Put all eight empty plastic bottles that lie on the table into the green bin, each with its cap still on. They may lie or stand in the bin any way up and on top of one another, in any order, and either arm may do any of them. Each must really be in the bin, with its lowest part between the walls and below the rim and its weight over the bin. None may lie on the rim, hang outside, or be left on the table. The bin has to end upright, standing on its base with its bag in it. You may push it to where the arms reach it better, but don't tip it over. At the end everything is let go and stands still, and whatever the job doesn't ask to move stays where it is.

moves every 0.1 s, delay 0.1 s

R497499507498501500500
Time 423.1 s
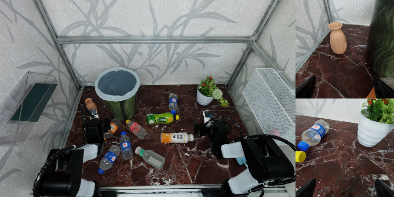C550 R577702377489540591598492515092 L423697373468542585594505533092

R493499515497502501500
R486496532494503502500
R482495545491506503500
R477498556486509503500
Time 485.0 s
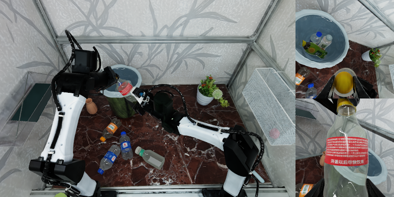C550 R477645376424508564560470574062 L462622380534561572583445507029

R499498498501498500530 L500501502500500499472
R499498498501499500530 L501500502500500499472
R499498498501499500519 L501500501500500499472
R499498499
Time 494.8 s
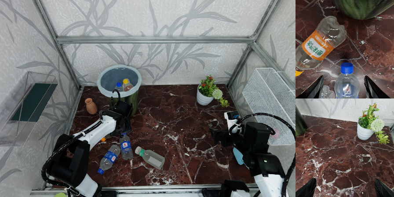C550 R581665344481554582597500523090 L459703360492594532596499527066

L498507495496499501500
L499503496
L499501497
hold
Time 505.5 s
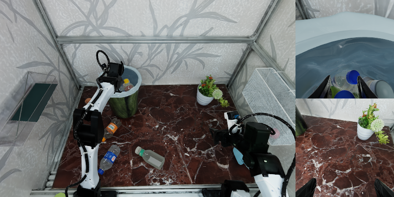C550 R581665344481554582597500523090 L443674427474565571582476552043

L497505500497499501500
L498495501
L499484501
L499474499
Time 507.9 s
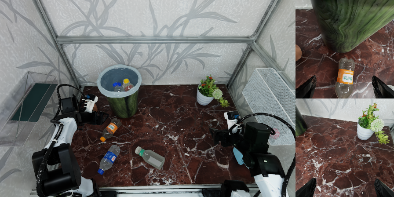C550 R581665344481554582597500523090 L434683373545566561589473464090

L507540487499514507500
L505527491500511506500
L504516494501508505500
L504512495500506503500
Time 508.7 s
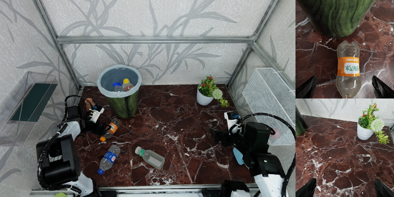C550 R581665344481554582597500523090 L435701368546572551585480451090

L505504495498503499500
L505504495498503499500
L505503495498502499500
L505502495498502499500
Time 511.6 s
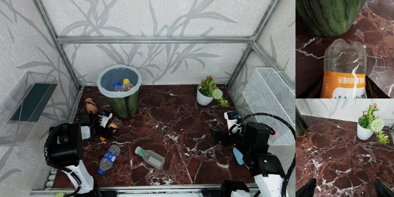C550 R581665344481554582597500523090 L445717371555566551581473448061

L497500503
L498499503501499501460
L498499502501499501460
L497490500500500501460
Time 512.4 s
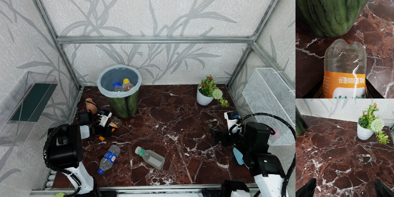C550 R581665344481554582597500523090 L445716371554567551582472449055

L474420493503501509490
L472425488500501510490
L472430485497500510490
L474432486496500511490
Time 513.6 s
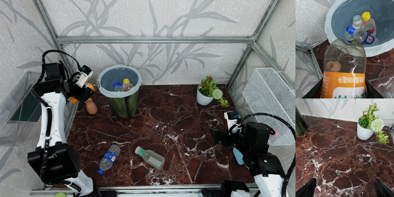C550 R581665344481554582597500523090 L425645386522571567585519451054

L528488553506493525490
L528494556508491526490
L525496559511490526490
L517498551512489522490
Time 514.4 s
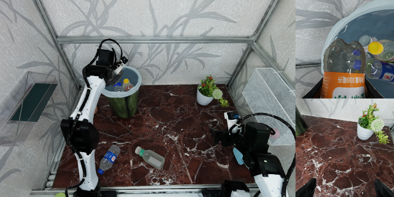C550 R581665344481554582597500523090 L448649416492569572571555455054

L496484512508495506490
L498484508507497504490
L498487507506498503490
L497488505505498502490
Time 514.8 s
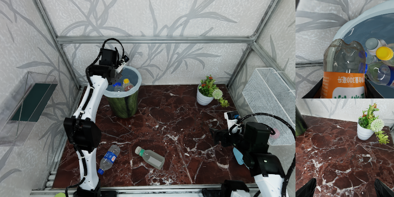C550 R581665344481554582597500523090 L448648418487566574570560460054

L497488504505498502490
L497489503504499502490
L498489503504499502490
L498490503504499501490
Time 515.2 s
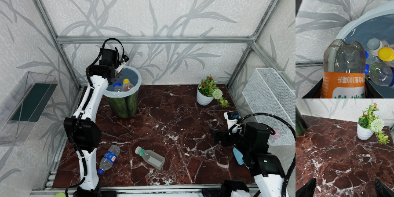C550 R581665344481554582597500523090 L447648419485565575569561461054

L499491502503499501490
L500493501
L500495500
hold
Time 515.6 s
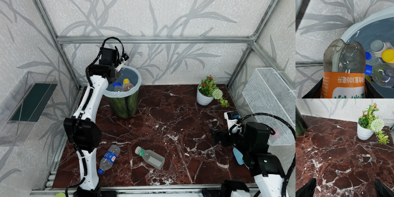C550 R581665344481554582597500523090 L447645419484562577569563464054

hold
hold
L505502496498498501507
L510503493496495503500
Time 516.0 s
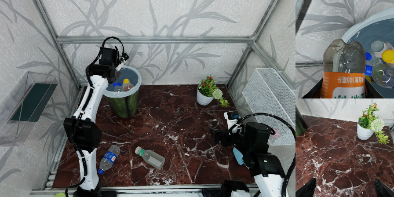C550 R581665344481554582597500523090 L447645420484562577569563464054

L513512493494492504500
L513525493490489505500
L503547499486491500500
L495560506484493496500
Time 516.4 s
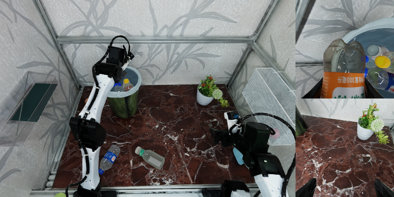C550 R581665344481554582597500523090 L453643419480561577568565467054

L491560505485497488500
L491551504488499481500
L495541500492500482500
L501534499496501486500
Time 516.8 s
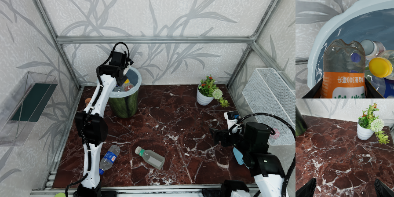C550 R581665344481554582597500523090 L452659422480571568573557462054

L506524498499501491500
L507510497502501493500
L506504494501502495500
L506506493499502495500
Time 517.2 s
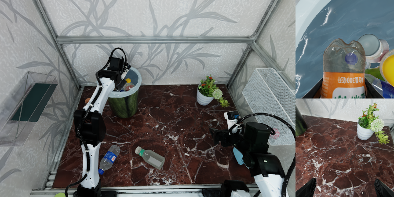C550 R581665344481554582597500523090 L450670424485574566578550462054

L505506492498502496500
L504505491497502496500
L503504490497501497500
L503501489497501497500
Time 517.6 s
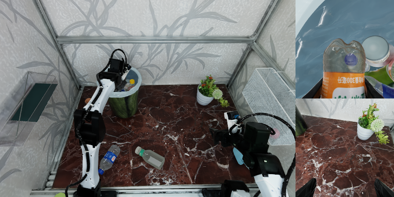C550 R581665344481554582597500523090 L450672425486573567578549462054

L502501489497501497518
L502500489497501497518
L502500488497501497511
L501502488496501498500
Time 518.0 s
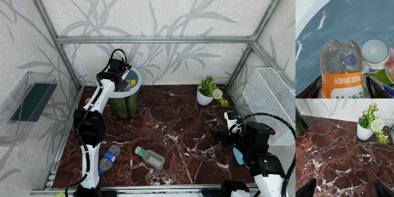C550 R581665344481554582597500523090 L451672425488573567579548462071

L500494490497500499500
L499487493497500500500
L499478495
L499470498
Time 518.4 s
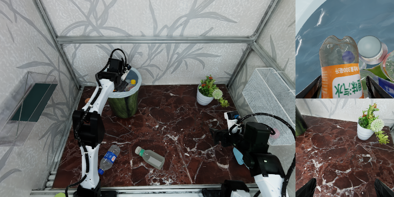C550 R581665344481554582597500523090 L451670422489575565579546460071

L498468498500500499500
L496476495499500497500
L496481481496500495500
L496478470495501492500
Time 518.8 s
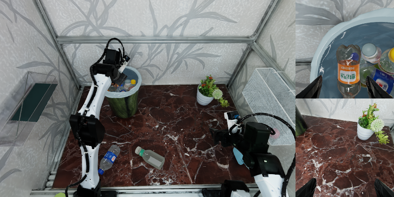C550 R581665344481554582597500523090 L452654419492572569580546461071

L495470453494500491500
L496456439496500489500
L499463428495500490500
L502481424491500491500
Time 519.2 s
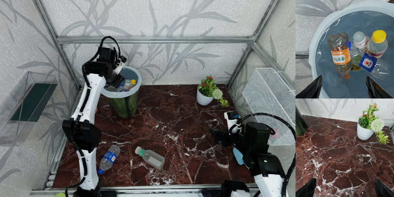C550 R581665344481554582597500523090 L451647405499578563583536457071

L503511426485500494500
L504531431481499496500
L505549436478499499500
L507555440478499500500
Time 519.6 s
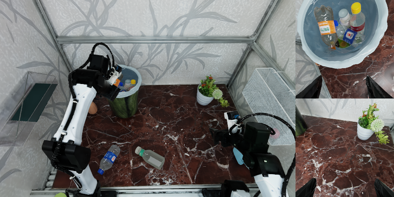C550 R581665344481554582597500523090 L451648379503586551585524454071

L505558446479499502500
L503559450480498502500
L502561455480497503520
L502564458480497504520
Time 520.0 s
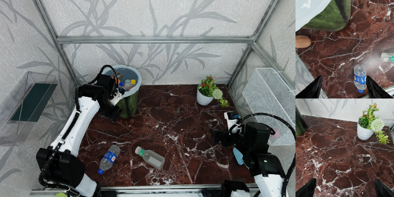C550 R581665344481554582597500523090 L452667359501596527585513449075

L502565463480497504511
L502565466481497504500
L501556473484496503500
L502550479486497503500
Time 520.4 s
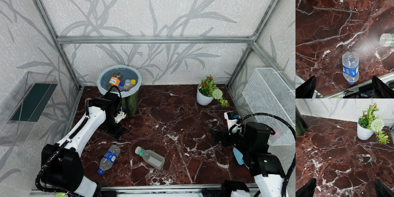C550 R581665344481554582597500523090 L453688344497600504586504449090

L502538487490497502500
L501532491491498502500
L501523494493499502500
L501518496494499502500
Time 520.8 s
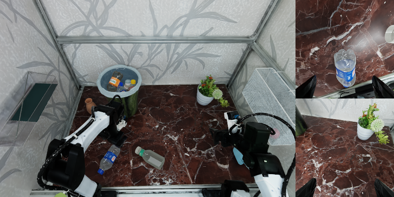C550 R581665344481554582597500523090 L453698339496600495587501451090

L500514497495500502500
L499511497495500502500
L499510497495500502500
L499509497495500502500
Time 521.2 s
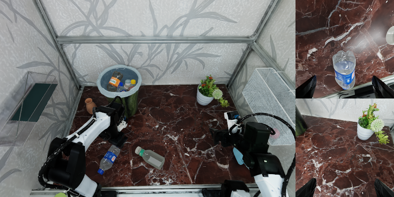C550 R581665344481554582597500523090 L453700339496600495587501451090

L499509497495500502500
L499509497495500502500
L499507497495500502500
L499504497497500501500
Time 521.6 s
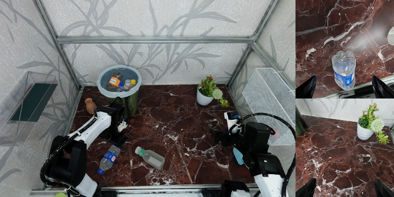C550 R581665344481554582597500523090 L453701338496600493587500452090

L499501498
hold
hold
hold
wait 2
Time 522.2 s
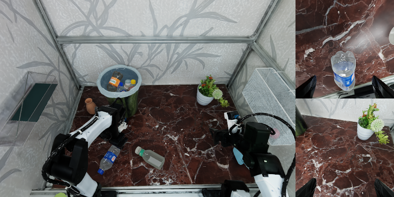C550 R581665344481554582597500523090 L453702338495599491587500452090

hold
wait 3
L498510499500499500500
L496520497500497500500
L495535495500496500500
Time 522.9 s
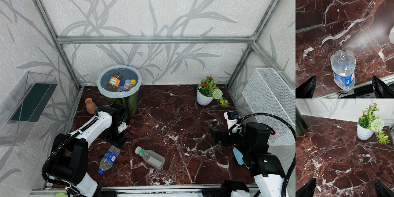C550 R581665344481554582597500523090 L453703337495599489588500452090

L496543498501495500500
L498540504503496500500
L501533509504497499500
L502522512505498499500
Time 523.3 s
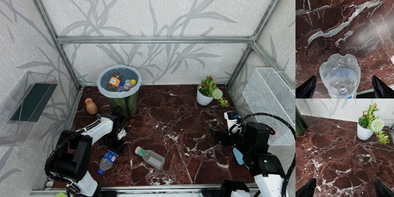C550 R581665344481554582597500523090 L451715332494599485589499454090

L502516511505499499500
L501512508504499499500
L500510505503499499500
L500508504502499499486
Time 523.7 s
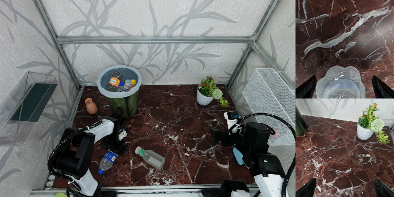C550 R581665344481554582597500523090 L452719334495599488589499454090

L500506504502499500486
L500505503501499500492
L500504502
L500504502501499500477
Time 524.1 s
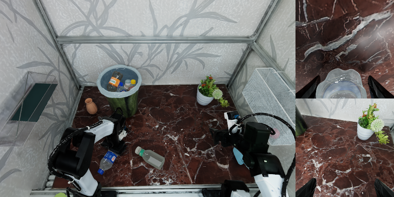C550 R581665344481554582597500523090 L452720335495599489589499455077

L500504502501499500477
L500503501501499500487
L499503501500499500495
L499503501500500500460
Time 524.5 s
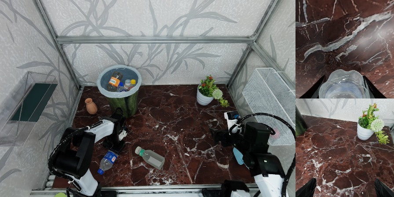C550 R581665344481554582597500523090 L452720335495599489589499455058

L499503501500500500460
L500493501501500500460
L500483501500500500460
L501463506505499497460
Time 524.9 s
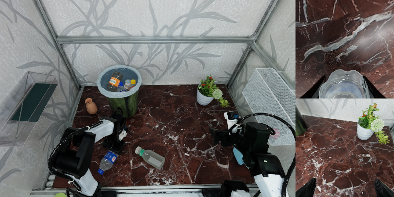C550 R581665344481554582597500523090 L452720335495599489589499455058

L503443511509498495490
L506422520514497492490
L508412524516497490490
L508412525515497489490
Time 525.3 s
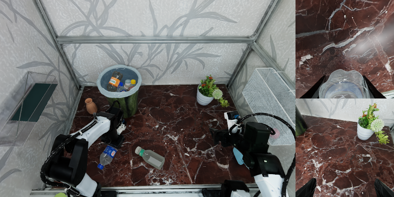C550 R581665344481554582597500523090 L453706341500600500591500458058

L508416522514497489490
L509418523514497489490
L510418525515497489490
L510417529516497488490
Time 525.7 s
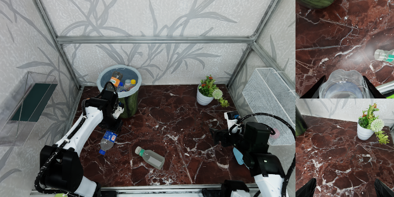C550 R581665344481554582597500523090 L455682352509598517592498462058

L509419532517497488490
L509424534516497488490
L510428535515497488490
L511428535516497488490
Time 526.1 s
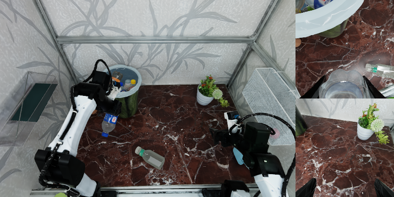C550 R581665344481554582597500523090 L457658366518591536594495465058

L511427534517497487490
L509435528516498488490
L507443522515498490490
L506458513511499492490
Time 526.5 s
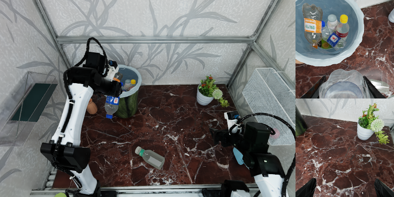C550 R581665344481554582597500523090 L459639379526582551594490469058

L506466507509500494490
L505473503507501495490
L504476501507501496490
L503479499506501497490
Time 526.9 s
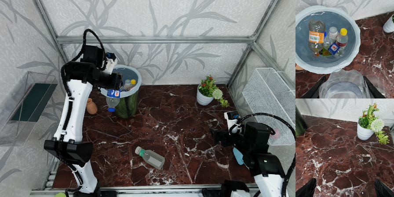C550 R581665344481554582597500523090 L460633383529578556594487470058

L502481498506501498490
L502481498506502498490
L502482498506502499490
L502481498506502499490
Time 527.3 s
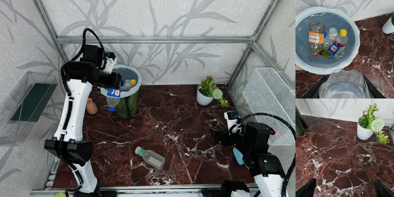C550 R581665344481554582597500523090 L460633383529577556594486470058

L502482498506502499490
L502484497506502499490
L502490497504501499490
L501492497503501500490
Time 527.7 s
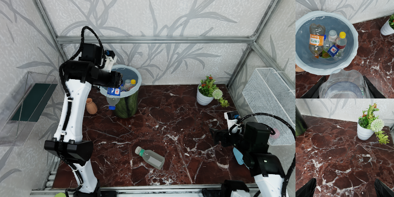C550 R581665344481554582597500523090 L460630383530576558594486469058

L501492498503501500490
L501492498503501500490
L500492498503501500490
L500492498503500500490
L500494499
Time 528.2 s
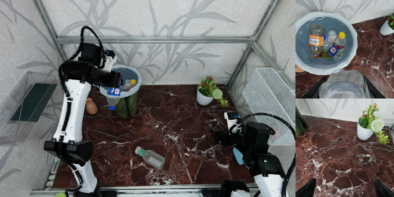C550 R581665344481554582597500523090 L461630383531575558594486469058

L500498501
L500501502
L500503502
L500503502
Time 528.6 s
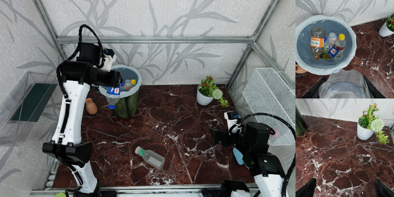C550 R581665344481554582597500523090 L461627382531573560594487468058

L499503502
L499504502
L499503502
L500503501
L500503501
L500503501
L499498509503498500507
L498493517506497500500
L497483534514494500500
L497475548520491500500
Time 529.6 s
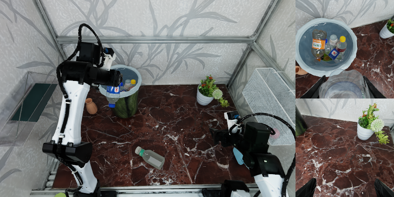C550 R581665344481554582597500523090 L460626384530571563594488469058

L496472560524488501500
L496470566525487501500
L497483564522487503500
L496495560518487503500
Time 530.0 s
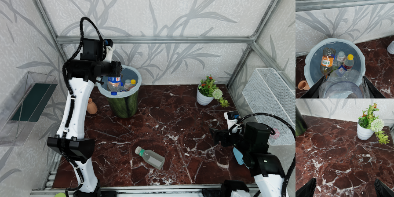C550 R581665344481554582597500523090 L459621400522558578597495477058

L494520551510486505500
L493539547504485507500
L491560538496485509500
L489571530492486511500
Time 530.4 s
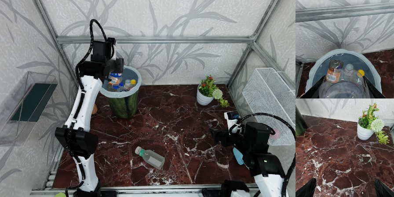C550 R581665344481554582597500523090 L458629414509554584599502488058

L487569518490487512500
L486562509491489513500
L490546506495492510500
L493537504498495508500
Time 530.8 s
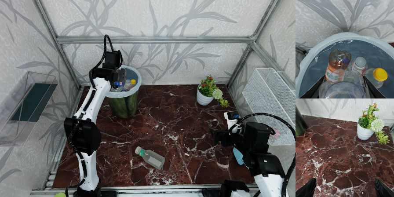C550 R581665344481554582597500523090 L454652418494565576599512498058

L496526505501497505500
L498519505502498503500
L500509504503499502500
L501504503503499501500
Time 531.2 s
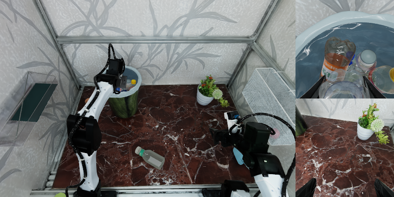C550 R581665344481554582597500523090 L453663418488568573599517500058

L501502502503500501500
L502501501
L502500500
L502499499
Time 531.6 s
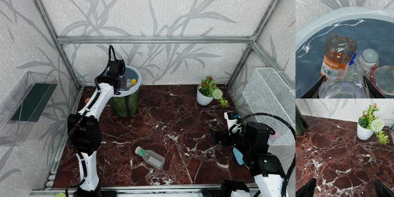C550 R581665344481554582597500523090 L452665419487566574598518501058

L502499498501500500515
L502499498500500500515
L502499498500500500510
L502496498
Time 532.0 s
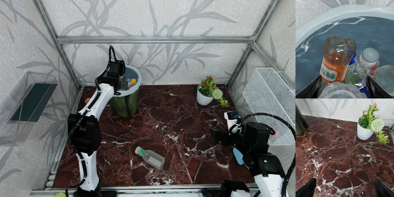C550 R581665344481554582597500523090 L452665420487566574598518501072

L501487498
L500479498
L499468497501499499500
L499461496501498498500
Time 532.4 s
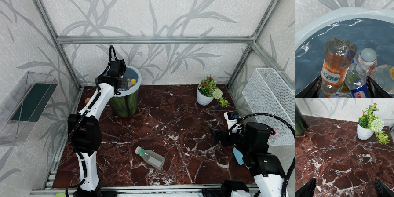C550 R581665344481554582597500523090 L453662420488565575598518501072

L501466481499493494500
L503475467495489490500
L507484443491484486500
L509476427491481484500
